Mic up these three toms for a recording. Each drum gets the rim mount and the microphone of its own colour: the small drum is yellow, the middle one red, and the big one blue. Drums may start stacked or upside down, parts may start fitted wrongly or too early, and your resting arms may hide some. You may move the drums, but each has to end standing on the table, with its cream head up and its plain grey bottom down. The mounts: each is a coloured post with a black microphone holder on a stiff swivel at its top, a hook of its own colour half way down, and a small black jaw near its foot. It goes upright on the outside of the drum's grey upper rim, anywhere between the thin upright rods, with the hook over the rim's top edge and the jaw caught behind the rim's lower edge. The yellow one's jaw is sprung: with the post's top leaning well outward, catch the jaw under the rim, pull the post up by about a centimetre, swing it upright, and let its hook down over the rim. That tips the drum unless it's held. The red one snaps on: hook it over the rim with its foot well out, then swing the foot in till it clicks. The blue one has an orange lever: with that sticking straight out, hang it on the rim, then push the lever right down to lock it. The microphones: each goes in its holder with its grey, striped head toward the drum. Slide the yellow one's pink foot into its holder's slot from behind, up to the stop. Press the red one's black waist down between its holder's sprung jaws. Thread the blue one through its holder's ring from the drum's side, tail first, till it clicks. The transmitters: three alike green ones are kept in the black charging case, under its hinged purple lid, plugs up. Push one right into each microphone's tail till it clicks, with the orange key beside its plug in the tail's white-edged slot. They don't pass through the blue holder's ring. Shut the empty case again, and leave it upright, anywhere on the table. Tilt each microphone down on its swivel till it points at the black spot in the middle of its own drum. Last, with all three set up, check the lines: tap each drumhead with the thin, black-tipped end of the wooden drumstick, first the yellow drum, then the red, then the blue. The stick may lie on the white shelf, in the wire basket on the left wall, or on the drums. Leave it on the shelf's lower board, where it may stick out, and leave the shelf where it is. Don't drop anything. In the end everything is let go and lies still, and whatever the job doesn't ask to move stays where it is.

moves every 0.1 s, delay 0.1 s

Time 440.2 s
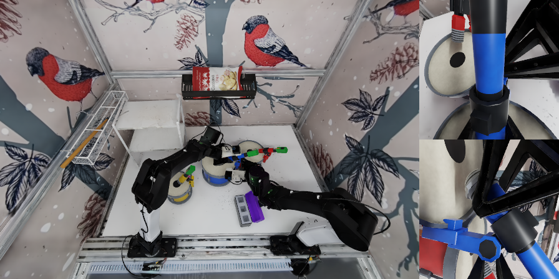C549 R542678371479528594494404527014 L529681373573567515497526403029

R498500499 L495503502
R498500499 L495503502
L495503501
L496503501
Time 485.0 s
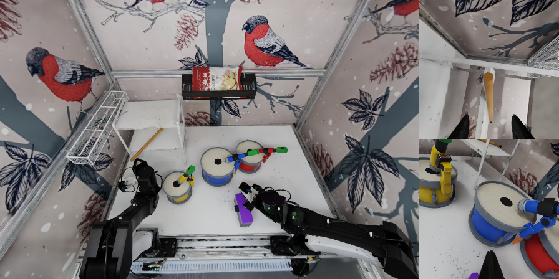C549 R533679335438535570562468571000 L414676364441517579485402510043

hold
hold
hold
hold
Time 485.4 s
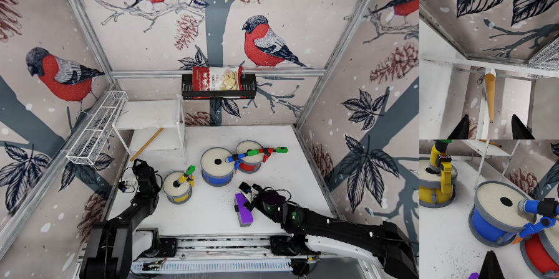C549 R533679335438535570562468571000 L414676364441517579485402510043

hold
hold
hold
hold
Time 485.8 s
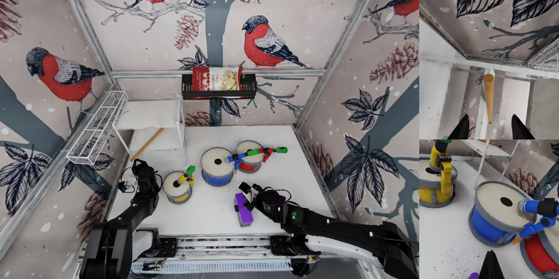C549 R533679335438535570562468571000 L414676364441517579484402509043

hold
hold
hold
hold
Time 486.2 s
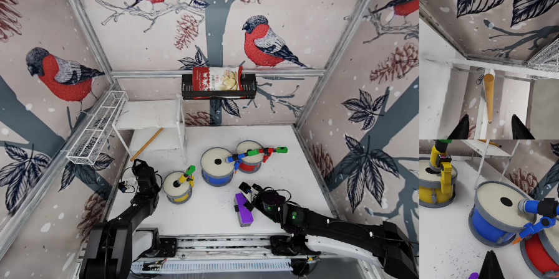C549 R533679335438535570562468571000 L414676364441517579484402509043

hold
hold
hold
hold
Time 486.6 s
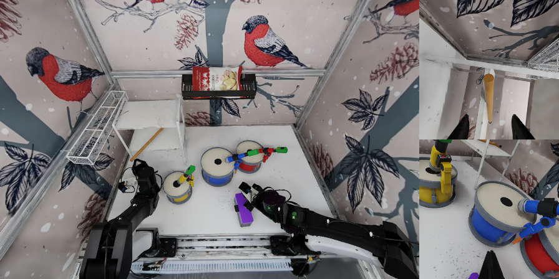C549 R533679335438535570562468571000 L414676364441517579484402509043

hold
hold
hold
hold
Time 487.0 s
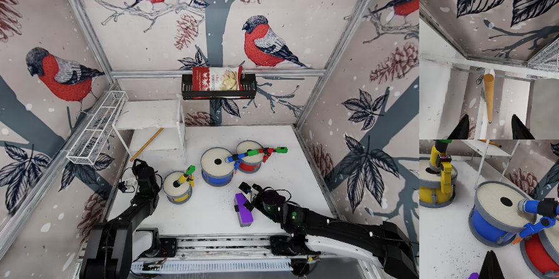C549 R533679335438535570562468571000 L414676364441517579484402509043

done
